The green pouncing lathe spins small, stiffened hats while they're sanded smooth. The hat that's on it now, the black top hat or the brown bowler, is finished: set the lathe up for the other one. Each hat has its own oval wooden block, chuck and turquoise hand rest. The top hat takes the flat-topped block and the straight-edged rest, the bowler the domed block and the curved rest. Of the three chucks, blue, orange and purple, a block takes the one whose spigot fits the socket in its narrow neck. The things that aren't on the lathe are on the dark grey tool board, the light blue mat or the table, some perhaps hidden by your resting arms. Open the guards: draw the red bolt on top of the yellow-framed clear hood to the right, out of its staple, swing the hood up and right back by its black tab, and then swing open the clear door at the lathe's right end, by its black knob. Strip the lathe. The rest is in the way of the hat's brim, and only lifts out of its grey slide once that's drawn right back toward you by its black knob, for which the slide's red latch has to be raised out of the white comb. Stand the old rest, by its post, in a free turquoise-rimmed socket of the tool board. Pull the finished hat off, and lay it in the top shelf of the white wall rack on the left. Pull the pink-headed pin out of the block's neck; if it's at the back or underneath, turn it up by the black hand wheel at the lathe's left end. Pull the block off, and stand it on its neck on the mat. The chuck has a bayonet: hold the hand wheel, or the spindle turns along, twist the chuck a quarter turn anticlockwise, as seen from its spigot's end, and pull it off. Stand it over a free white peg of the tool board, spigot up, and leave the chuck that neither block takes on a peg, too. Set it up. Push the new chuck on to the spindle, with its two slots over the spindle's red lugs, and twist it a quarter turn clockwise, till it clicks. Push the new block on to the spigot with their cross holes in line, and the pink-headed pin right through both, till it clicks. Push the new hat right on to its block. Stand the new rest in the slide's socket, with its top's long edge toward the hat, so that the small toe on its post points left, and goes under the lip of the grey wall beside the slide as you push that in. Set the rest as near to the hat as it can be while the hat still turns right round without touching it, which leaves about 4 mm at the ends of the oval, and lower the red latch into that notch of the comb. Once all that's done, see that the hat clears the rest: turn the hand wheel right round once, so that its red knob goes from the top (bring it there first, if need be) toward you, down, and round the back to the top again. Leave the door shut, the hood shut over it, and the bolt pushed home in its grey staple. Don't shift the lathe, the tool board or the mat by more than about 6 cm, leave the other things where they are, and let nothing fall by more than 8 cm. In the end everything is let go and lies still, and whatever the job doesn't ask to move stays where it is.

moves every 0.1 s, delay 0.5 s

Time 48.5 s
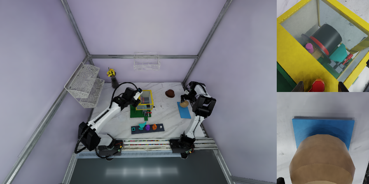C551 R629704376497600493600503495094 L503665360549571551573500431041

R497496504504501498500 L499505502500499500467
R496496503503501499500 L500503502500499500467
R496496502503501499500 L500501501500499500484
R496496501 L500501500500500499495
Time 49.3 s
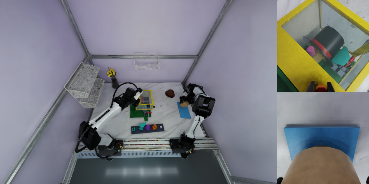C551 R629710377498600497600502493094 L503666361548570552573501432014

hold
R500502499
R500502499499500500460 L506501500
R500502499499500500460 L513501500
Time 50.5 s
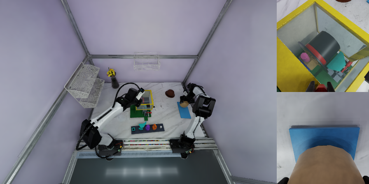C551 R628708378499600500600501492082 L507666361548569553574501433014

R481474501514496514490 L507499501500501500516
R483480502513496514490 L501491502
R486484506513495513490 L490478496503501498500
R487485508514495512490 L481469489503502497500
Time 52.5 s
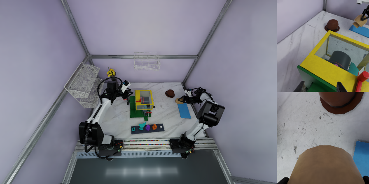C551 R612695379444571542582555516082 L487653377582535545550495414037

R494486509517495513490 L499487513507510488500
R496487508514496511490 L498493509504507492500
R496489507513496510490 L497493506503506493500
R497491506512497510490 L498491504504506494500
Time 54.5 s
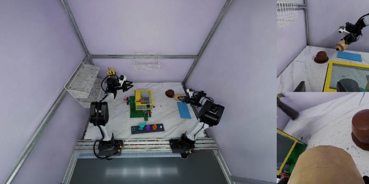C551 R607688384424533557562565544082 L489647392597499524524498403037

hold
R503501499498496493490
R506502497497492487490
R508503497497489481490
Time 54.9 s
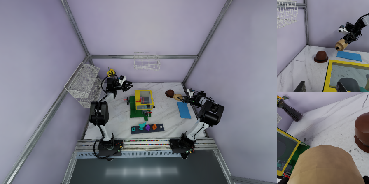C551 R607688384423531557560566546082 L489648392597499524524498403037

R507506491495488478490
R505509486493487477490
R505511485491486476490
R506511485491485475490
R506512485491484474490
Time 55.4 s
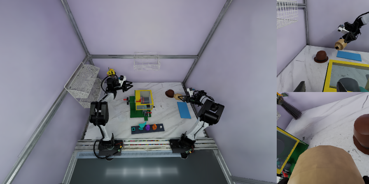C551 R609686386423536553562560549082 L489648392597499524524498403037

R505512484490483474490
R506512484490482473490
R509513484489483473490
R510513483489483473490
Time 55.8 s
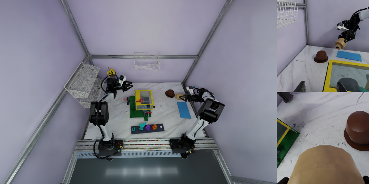C551 R613687386428553545569548554082 L489648392597499524524498403037

R511514483489484474490
R512514484490484474490
R514514485490485475490
R516513486490485475490
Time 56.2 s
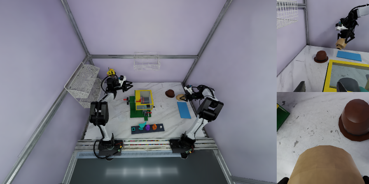C551 R615688385437571533570534563082 L489648392597499524524498403037

R517513487491486476490
R517513488491486476490
R518514488491486476490
R520514490491485475490
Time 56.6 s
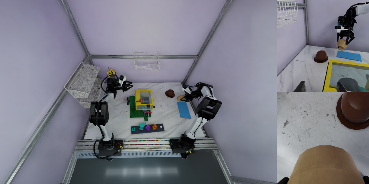C551 R617691383451584521567522571082 L489648392597500524524497403037

R522515491492485474490
R524515493492485473490
R524517494493486474490
R522520494493487476490
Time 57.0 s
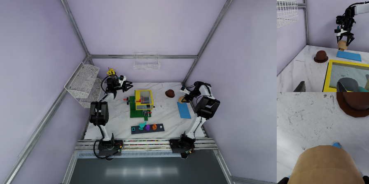C551 R621695382466593512562513577082 L489648392597500524524497403037

R517524492493491482490
R514524493494493487490
R512521494496496490490
R510517495496496492490
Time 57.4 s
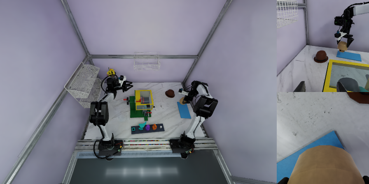C551 R625699382483598505554505584082 L489648392597500524524497403037

R508511495497497492490
R508506496497497493490
R507503494496497493490
R507502494496497493490
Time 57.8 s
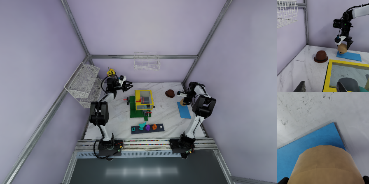C551 R627706381492600502549502587082 L489648392597500524524497403037

R507503494496497493490
R507502494496497493490
R507502494496498494514
R506502494497499495513
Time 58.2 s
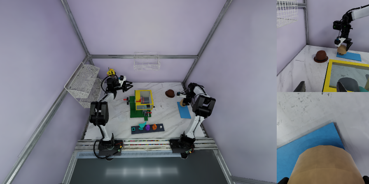C551 R627708381493600502549502587082 L489648392597500524524497403037

R504502495497500497512
R501502496
R499500498
R498500498
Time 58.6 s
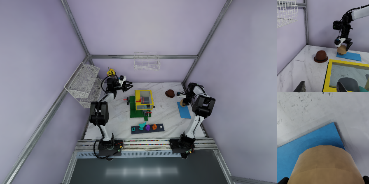C551 R628708381496600501547501588083 L489648392597500524524497403037

R497500499
R497501499
R498500499
hold
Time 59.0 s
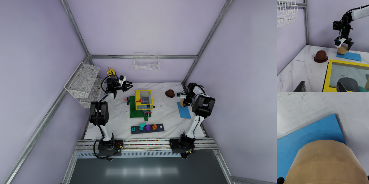C551 R630708380500600499547501588094 L489648392597500524524497403037

R499478500502500500500
R500455501504500500500
R500445503506500499500
R500442502507500499500
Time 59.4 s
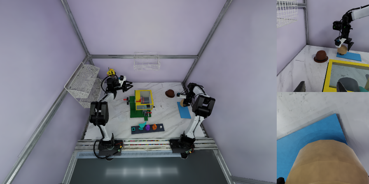C551 R629708379500600498547501588094 L489648392597500524524497403037

R498458496505500500500
R498471495503500500500
R485476490505503503500
R474473487509506505500
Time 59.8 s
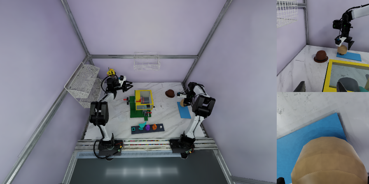C551 R629702381500600499547501588094 L489648392597500524524497403037

R468470486511508505500
R464466489514509506500
R463468492515511507500
R462472490515512508500
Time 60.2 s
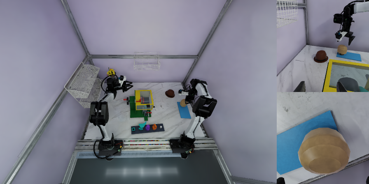C551 R629695380500600500547500588094 L489648392597500524524497403037

R461473490515513508500
R461472491516513509500
R461472493516513509500
R462472492515513509500
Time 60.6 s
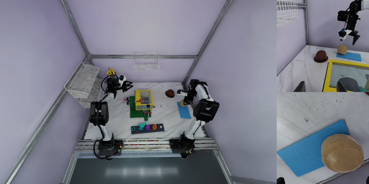C551 R618688373495600506552498585094 L489648392597500524524497403037

R461472492515513509500
R462473492515513510500
R462474492515514510500
R462474492515514511500
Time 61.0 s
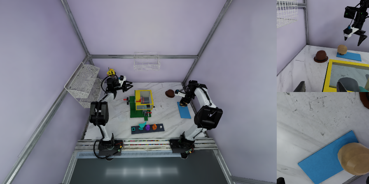C551 R606682367489598516560494579094 L489648392597500524524497403037

R464476494514514510500
R463476494514514511500
R463477494514515510500
R466479495514515510500
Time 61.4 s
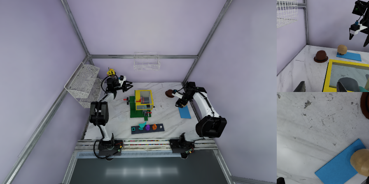C551 R593676361485595526568491573094 L489648392597500524524497403037

R467478496515516510492
R467479497515517510492
R468479498515517510495
R467479499516518510492
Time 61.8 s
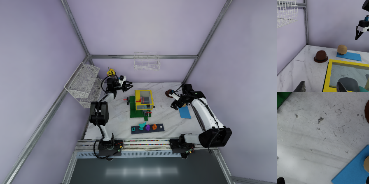C551 R580671355480592534574491567094 L489648392597500524524497403037

R467479500516519511492
R468479501516518512500
R468479502517519513492
R467478502517520514492
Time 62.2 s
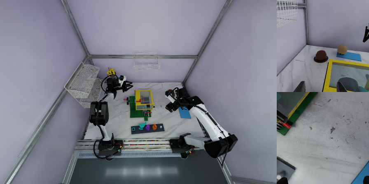C551 R566668349477588542579492561086 L489648392597500524524497403037

R469478503517519514495
R469477504517520515492
R469480505516520514492
R469480504515518514500
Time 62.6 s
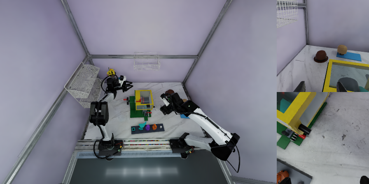C551 R554667344477583551584491553075 L489648392597500524524497403037

R480479508513516513500
R484475510513515514492
R484472509513514515492
R480473507512511514500
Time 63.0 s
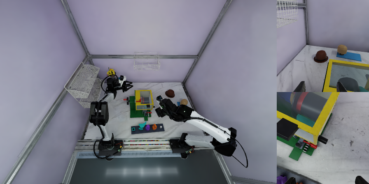C551 R542665339478576561589490545064 L489648392597500524524497403037

R482475506511510514500
R485476508510509513500
R487476507509509513500
R487476507509508512500
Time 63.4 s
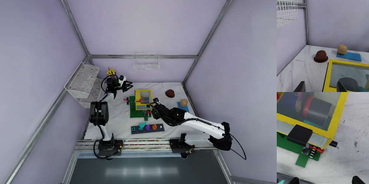C551 R537666338482572567593490536056 L489648392597500524524497403037

R487477506509507512500
R488478506509507511500
R490479507508506511500
R492479508507506510500
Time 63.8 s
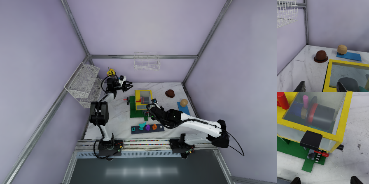C551 R532665337482568571595492532056 L489648392597500524524497403037

R495479508507505510500
R495479507506505510500
R496480507506504509500
R496481507506504509500
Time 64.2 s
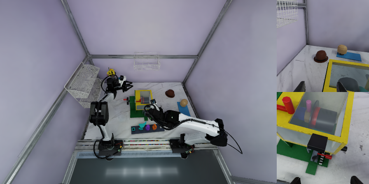C551 R530664336483566573595493529056 L489648392597500524524497403037

R496483506505503508500
R498487504504502506500
R499491502502501504500
R500494501
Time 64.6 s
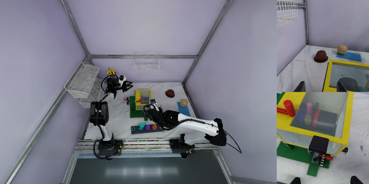C551 R529663337483565574596494527056 L489648392597500524524497403037

R501496500
hold
hold
hold
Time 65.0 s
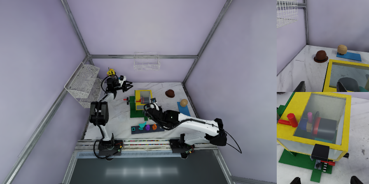C551 R528660338481561577597498525056 L489648392597500524524497403037

R500502499
R501502500
R501502500
R501502500
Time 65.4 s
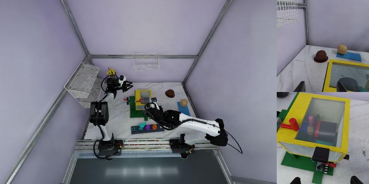C551 R528659338480560578597500524056 L489648392597500524524497403037

R500502499
R500502499
R500502499
hold
R500502499
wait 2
R497508503505504501500
R494514506511508502500
R491520509516512503500
R489522511520515504500
R489519516520516506500
R490515519520516507500
R494509523516512507500
R496506526512509506500
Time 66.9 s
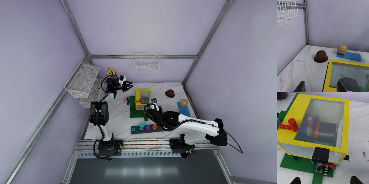C551 R527662338483555582598498521056 L489648392597500524524497403037

R499503523508506504500
R499502520506504502500
R499504511504502500500
R500506506502501498500
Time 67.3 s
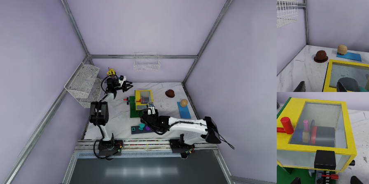C551 R523670342492542591599498510056 L489648392597500524524497403037

R501507503
R502509503501501497500
R501509503
R502509502
